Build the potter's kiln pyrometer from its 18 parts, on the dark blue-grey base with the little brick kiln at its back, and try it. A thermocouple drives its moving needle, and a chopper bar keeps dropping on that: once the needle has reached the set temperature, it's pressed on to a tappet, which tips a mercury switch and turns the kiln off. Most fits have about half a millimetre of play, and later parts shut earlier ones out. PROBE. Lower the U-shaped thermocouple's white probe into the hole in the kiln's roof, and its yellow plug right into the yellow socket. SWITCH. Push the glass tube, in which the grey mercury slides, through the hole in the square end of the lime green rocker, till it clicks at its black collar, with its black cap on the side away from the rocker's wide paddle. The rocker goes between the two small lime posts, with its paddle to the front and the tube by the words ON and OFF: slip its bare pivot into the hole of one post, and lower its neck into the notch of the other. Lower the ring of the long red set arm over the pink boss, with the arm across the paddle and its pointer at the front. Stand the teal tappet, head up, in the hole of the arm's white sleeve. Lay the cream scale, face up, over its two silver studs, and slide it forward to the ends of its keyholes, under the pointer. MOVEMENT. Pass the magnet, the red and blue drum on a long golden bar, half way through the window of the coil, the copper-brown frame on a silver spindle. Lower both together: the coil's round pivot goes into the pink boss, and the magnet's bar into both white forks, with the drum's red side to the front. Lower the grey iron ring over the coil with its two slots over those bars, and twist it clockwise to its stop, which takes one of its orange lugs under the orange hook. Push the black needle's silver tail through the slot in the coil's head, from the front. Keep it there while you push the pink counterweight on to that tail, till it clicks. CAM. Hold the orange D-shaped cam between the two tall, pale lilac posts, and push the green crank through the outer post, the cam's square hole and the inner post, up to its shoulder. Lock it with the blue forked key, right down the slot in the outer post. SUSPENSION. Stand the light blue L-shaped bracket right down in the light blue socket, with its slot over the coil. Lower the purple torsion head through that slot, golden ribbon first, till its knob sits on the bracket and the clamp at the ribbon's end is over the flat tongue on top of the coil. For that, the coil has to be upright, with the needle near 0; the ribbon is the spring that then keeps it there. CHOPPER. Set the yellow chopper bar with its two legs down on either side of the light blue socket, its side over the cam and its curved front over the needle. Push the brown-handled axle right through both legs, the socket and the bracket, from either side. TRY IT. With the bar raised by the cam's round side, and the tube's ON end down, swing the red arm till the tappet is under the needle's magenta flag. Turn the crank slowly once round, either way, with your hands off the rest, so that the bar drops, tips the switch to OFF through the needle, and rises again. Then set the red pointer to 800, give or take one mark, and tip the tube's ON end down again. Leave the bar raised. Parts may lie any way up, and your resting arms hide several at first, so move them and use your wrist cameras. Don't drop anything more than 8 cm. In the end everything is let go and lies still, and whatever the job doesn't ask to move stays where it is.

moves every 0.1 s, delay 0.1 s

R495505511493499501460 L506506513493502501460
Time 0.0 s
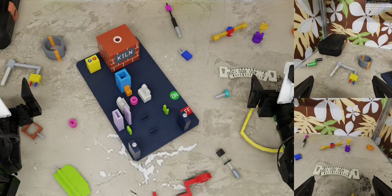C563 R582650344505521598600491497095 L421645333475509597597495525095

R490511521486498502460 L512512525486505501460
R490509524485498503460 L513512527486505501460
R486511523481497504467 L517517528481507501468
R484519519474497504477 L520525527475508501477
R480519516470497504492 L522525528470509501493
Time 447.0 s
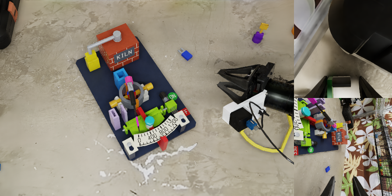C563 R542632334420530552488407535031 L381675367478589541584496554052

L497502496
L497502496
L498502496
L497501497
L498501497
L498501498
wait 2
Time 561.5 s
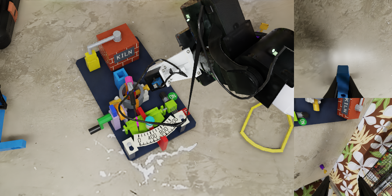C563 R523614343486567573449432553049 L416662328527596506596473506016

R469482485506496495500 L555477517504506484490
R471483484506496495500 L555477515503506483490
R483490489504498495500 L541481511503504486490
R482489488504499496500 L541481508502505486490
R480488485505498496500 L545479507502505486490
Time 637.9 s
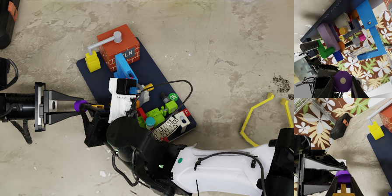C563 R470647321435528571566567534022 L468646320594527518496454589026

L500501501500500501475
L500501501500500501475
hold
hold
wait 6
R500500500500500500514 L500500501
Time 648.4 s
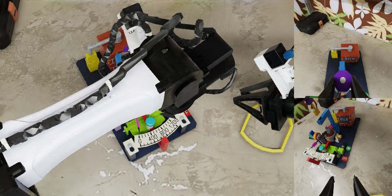C563 R552636323430556544564523573034 L494620337462550578589496546026

R479501495495493514500
R482502494495494512500
R484503493495494510500
R486504493495495509500
R487506492494495508500
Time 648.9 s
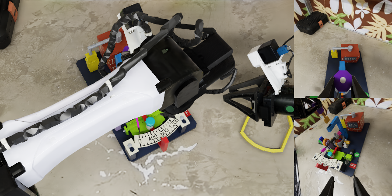C563 R546635324421548538556532576034 L494620337462550578589496546026

R488507492494495507500
R488507492494495507500
R491507492494496506500
R494506492495497505500
R496505492496498504500
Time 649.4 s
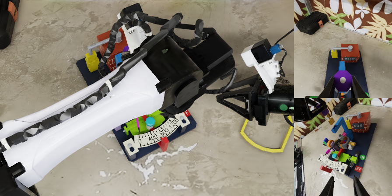C563 R542635324417545533551538577034 L494620337462550578589496546026

R497506492496498503500
R497506493496498503500
R497506492496498503500
R498506493497498502500
R499504495498499502500
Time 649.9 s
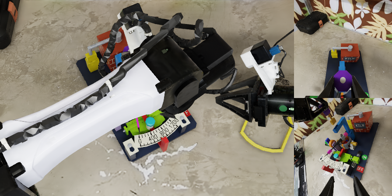C563 R542635323416544531549540577034 L494621337463551578589496546026

R499502498
hold
hold
hold
hold
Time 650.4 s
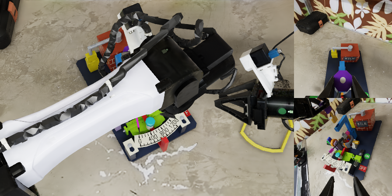C563 R541637321415543529548542577034 L494621337463551578589496546026

hold
L500503501501499500490
L500505501502498500490
L499508500501498501490
L499509500
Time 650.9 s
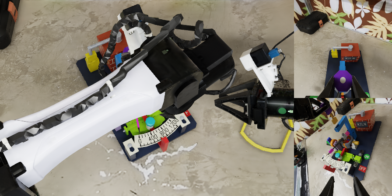C563 R541636322415543530548542577034 L494621337462551577589496546026

L499510500500499502490
L500507501
L500504502
L501502502
L501502502
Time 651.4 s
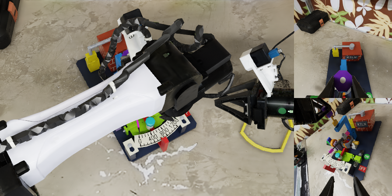C563 R541636322415543530548542577034 L493624337461551577589498546026

L501502501
L501502501
L500502502
L500502502
L500502502
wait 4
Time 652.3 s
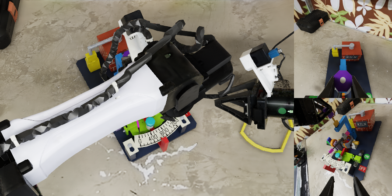C563 R541636322415543530548542577034 L494624337461551577588498547026

hold
hold
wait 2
L501501499500500501490
L501502499501499502490
L500502499
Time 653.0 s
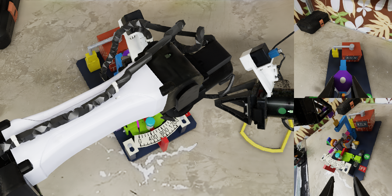C563 R541636322415543530548542577034 L494624337460550577588498547026

hold
L501499498
L501500498
L501499498
L501499498
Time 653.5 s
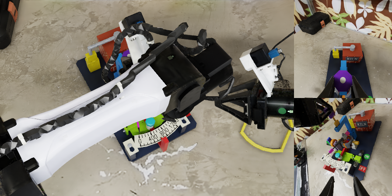C563 R541636322415543530548542577034 L493625338459548577588498548026

hold
hold
hold
hold
hold
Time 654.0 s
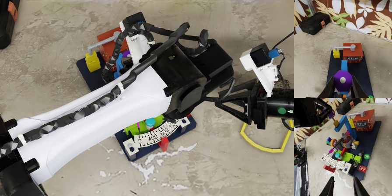C563 R541636322415543530548542577034 L493625337458548577588500548026

hold
hold
L501501501
L502502501499501499490
L502502501
L501502501
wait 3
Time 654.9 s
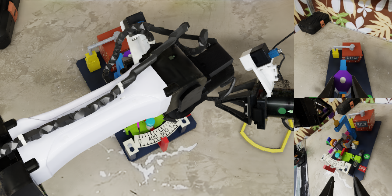C563 R541637322415543530548542577034 L494625337459549577588498547026

hold
hold
hold
hold
hold
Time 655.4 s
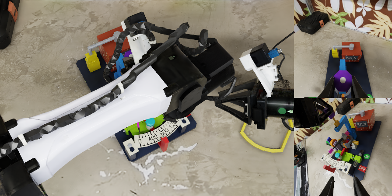C563 R541637322415543530548542577034 L494625337460549577588499547026

L499501499501500499490
L500503500502499498490
L500504500502499497490
L501501501503498496490
L501499501503498497490
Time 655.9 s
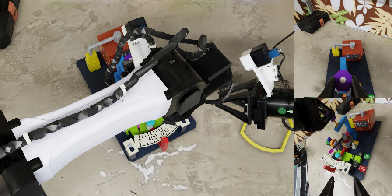C563 R541637322415543530548542577034 L494628337459549577588500547026

L501499501503499497490
L500501501503499497490
L500503501503499498490
L501501501503499498490
L501499501503498497490
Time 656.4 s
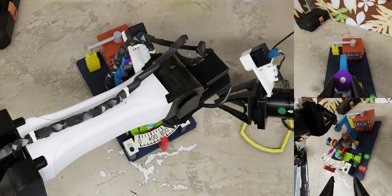C563 R541637322415543530548542577034 L494631337459549577588500547026

L500501501503498498490
L500500501503499498490
L500503501
L501502501503499499490
L501501501
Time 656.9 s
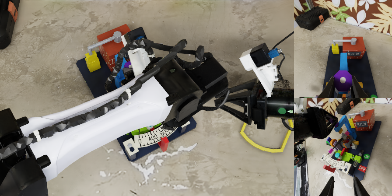C563 R541637322415543530548542577034 L494634337459549577588500548026

L501499501503499499490
L500500501501499502490
L501500500500499504490
L499501500499499504490
L498501500499500504490
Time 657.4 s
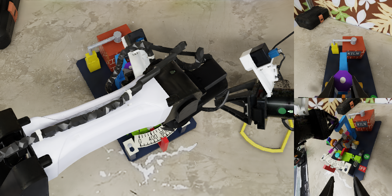C563 R541637322415543530548542577034 L494635337459549577588499548026

hold
L498501500
L499501500
L499501500
L499501500
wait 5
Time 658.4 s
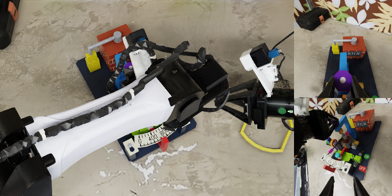C563 R541637322415543530548542577034 L494635337458549577588501548026

hold
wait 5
L499502501500500498490
L500505501499500496490
L500505501499500496490
L501507500499501495490
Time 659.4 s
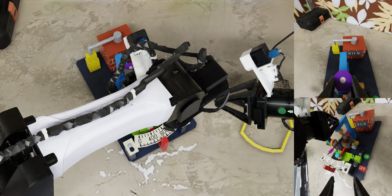C563 R541637322415543530548542577034 L494636337457549576588502548026

L500509501500500494490
L499510500500500494490
L498510500499500494490
L499509499499500495490
L500506499499500496490
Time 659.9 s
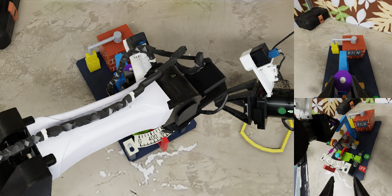C563 R541637322415543530548542577034 L494637337458548577588501547026

L500506499499500497490
L500505499499500497490
L500505499499500497490
L500505499499500497490
L500505499499500496490
L500505499499500496490
L500505499499500497490
L500505499498500497490
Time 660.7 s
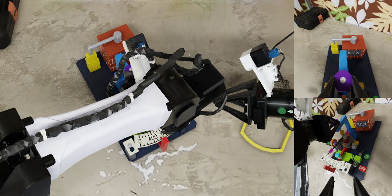C563 R541637322415543530548542577034 L494637337459548578588500547026

L500504499
L500504499
L500504499
L500504499
L500503499
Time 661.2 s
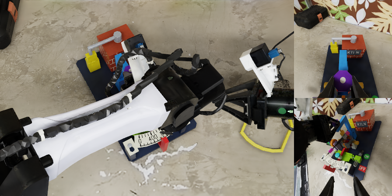C563 R541637322415543530548542577034 L494638337460549578588498547026

L501501499
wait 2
L501500500
L500501500
L500503500
L500503500
L500503500
L500503500
L500503500
L500503500
L500503500
L500503500
L500503500
L500492501503500498490
L501482503506499497490
L501479503506499497490
L502477502506499498490
L502475502506499497490
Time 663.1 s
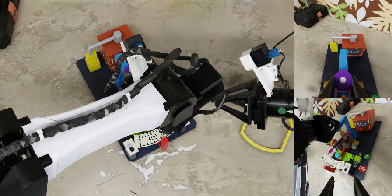C563 R541637322415543530548542577034 L494638337460550577588498547026

L503472502507499497490
L501476502507499499490
L501480501506499500490
L500484501505500500490
L500487500503500501490
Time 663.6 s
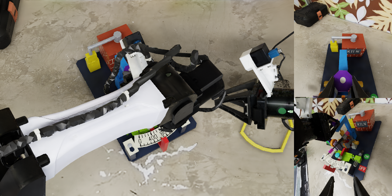C563 R541637322415543530548542577034 L494638337461551576588497547026

L499490500502500502490
L499490500
L499490500
L500490499
L500490499
L500490499
L500490499
L499490500
L499490500
L499490500503500502490
L499491500503500502490
L501496502504500504508
L502500504505501505500
L503504505505501506500
L503504505505501506500
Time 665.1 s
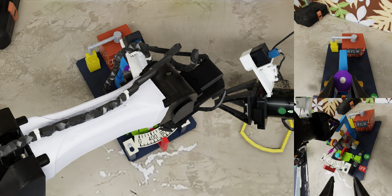C563 R541637322415543530548542577034 L494637337461552576588498547026

L503506505505500504500
L503509504504500502500
L503510504504500501500
L502512504504500502500
L500509502502500501500
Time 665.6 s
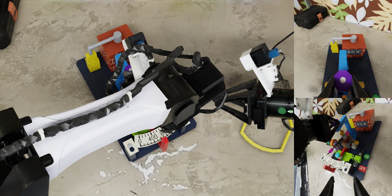C563 R541637322415543530548542577034 L494638337459549577589501546026

L498507501500500501500
L498507501
L499507500
L499508500
L499508500
L499507500
L499507500
L499507500
L499507500
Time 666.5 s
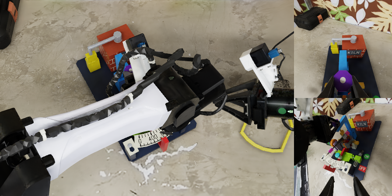C563 R541637322415543530548542577034 L494638337459548578589501546026

L500507500
L500507500
L501502501500500499514
L502497501502500498509
L502497502502500498500
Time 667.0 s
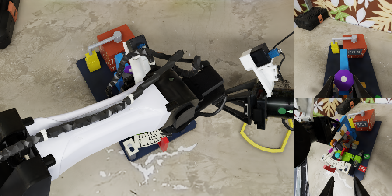C563 R541637322415543530548542577034 L494638337459548578589502546031

L503494503503500498500
L503494503503499497500
L503494503503499497500
L503494504503499497500
L503494504503499497500
L503494504503499497500
L504494504503499497500
L504494503503499497500
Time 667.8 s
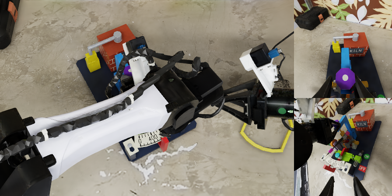C563 R541637322415543530548542577034 L493639336458549577589505545036

L503495503503499497500
L503497503503499497500
L503498503503500498500
L503498503503500498500
L503498503503500498500
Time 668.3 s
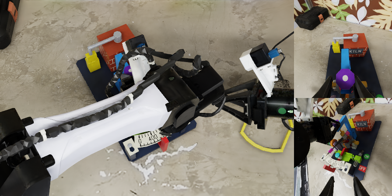C563 R541637322415543530548542577034 L493638336459549577589503546036

L502498502
L501498502
hold
hold
hold
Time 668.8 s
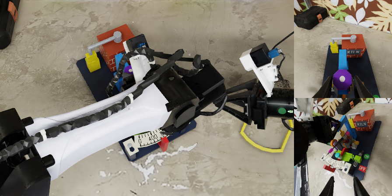C563 R541637322415543530548542577034 L494638337460548578589500546036

hold
hold
hold
hold
R504509498496505495500 L498501499499500501510
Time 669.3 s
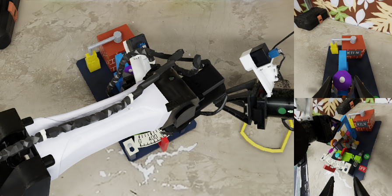C563 R541637322415543530548542577034 L494638337459547578589500546036

R508518496493511490500 L497501498498500502510
R512525494490516486500 L498488491499499503506
R516527494490519484500 L500476483499499504500
R518524497491519485500 L502462484502499501500
R519522499492518487500 L504457485504500499500
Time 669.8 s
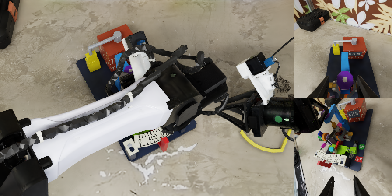C563 R544643319425555536562541567034 L494633336458547578588501547045

R518520499493517488500 L502457487505500499500
R515516499495514491500 L499466491504500499500
R516515499496515491500 L493464497503500498500
R519516498497517490500 L488462502502500497500
R519514499497516490500 L487459505503500495500
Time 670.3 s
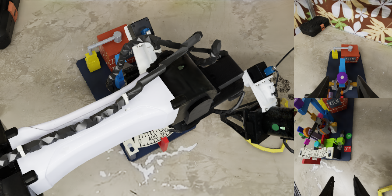C563 R549649317440567543577537551034 L496620333460543581588495546045

R520513499498517490500 L477473511497500495500
R522512500498517490500 L468490517491499496500
R522513498498518490500 L465505520486499497500
R523512499499518490500 L466516519483501497500
R524511499499518490500 L469520515483502497500
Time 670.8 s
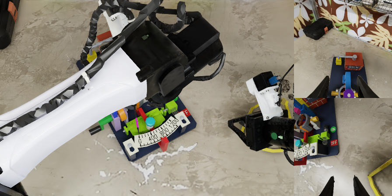C563 R556654315456575549589529535034 L485614340458548577586495551045

R525511498500519490500 L469518513483503496500
R520507500500515493500 L481509508489504495500
R520507499501515493500 L480508507489504494500
R522506500501516493500 L478511506489505494500
R524507498502517492500 L472514508487504494500
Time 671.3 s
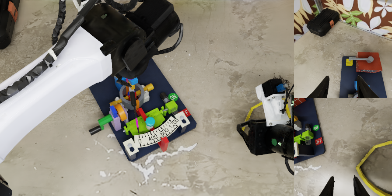C563 R562658313472579554596521518034 L472621345456560567585504552045

R519504500502514493500 L478510506490503494500
R520503499503514493500 L479510505491504494500
R523503499503516493500 L479512503490506493500
R526505497503518492500 L472514504489506492500
R521502499503514493500 L479508505492505492500
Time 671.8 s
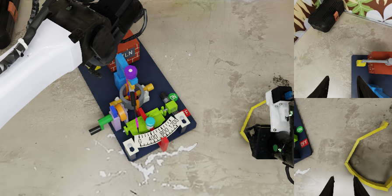C563 R568660311487580558599514503034 L459628348456569557585511551045

R521502499504514493500 L480508504493506492500
R524502498505516493500 L481511502493507491500
R526502497505518492500 L474515501491508491500
R521499500505515494500 L480509502494506491500
R522498500506515494500 L482508502495507491500
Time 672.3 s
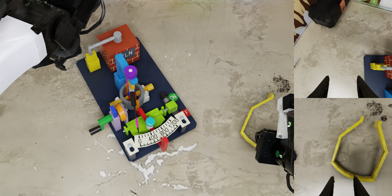C563 R575661309502579561599507488034 L445634349460578548586514550045

R525499498506516493500 L483509501496509490500
R527499497507518492500 L476513499495509489500
R522497499506514493500 L482507500497507490500
R522497500507515493500 L484507500499508489500
R524497499508516493500 L484508499500510489500
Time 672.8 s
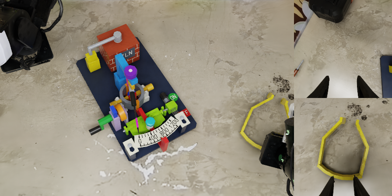C563 R581662307516576563596502474034 L432640347465584541587513547045

R527497498510518493500 L478512496499511488500
R522495500509515494500 L483505500501508490500
R521496506509512495500 L486504501502510489500
R520498510508510495500 L486506499503512489500
R521502512508510496500 L479510494503512488500
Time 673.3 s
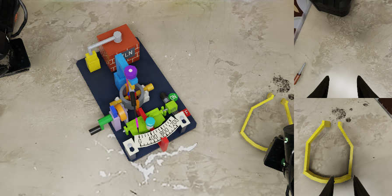C563 R587664305528572564592499461034 L420647344474589537591509541045

R517500511507508496500 L484504497504510490500
R512495510507505496500 L488503498506511490500
R508491509507503496500 L488503498508513490500
R507491507505503496500 L481507492509514489500
R507493505504503497500 L485502497509511491500
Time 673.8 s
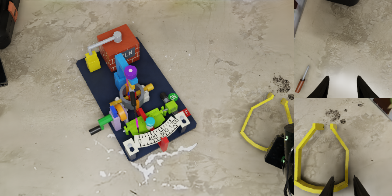C563 R589666307532570564590499456034 L410653339484592536593502536045

R507494504504503497500 L488500497511513492500
R506494504504503497500 L489499496513514492500
R505497502502502498500 L484503489514515492500
R503499500 L487498495513512494500
L491497495516514495500
